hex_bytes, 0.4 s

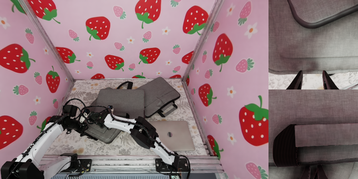R -189 819 356, 2 90 44, 100 2 -8, 12. L -361 786 308, 16 96 24, 89 -3 -46, 36. Camera 879, -2 78 63, 100 2 0

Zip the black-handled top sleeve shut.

7FA7FC8067F18187FFFFF7A983A7D87F780B81A9D1
